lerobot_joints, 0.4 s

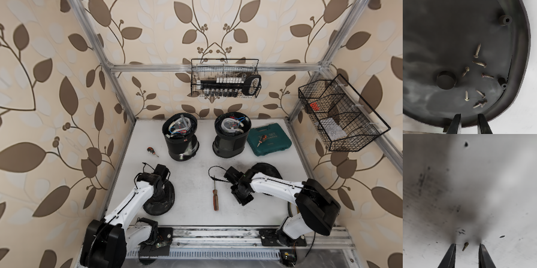R joints 47 92 50 -49 0 106, 170 -123 20, 0 0 -100, -86 -51 0, 22. L joints -15 65 37 -64 0 -23, 150 267 51, 0 1 -100, 14 -99 -1, 17. Camera -97 55 909, 61 2 -79, 1 -100 -2
{"right_j1.pos": 46.5, "right_j2.pos": 91.5, "right_j3.pos": 49.7, "right_j4.pos": -48.7, "right_j5.pos": 0.2, "right_j6.pos": 106.3, "right_grip.pos": 23, "left_j1.pos": -15.1, "left_j2.pos": 65.3, "left_j3.pos": 37.3, "left_j4.pos": -63.6, "left_j5.pos": -0.1, "left_j6.pos": -22.5, "left_grip.pos": 18}

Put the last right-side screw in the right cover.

{"right_j1.pos": 46.9, "right_j2.pos": 92.6, "right_j3.pos": 48.4, "right_j4.pos": -46.3, "right_j5.pos": 0.5, "right_j6.pos": 109.6, "right_grip.pos": 24, "left_j1.pos": -15.1, "left_j2.pos": 65.3, "left_j3.pos": 37.3, "left_j4.pos": -63.6, "left_j5.pos": -0.1, "left_j6.pos": -22.5, "left_grip.pos": 17}
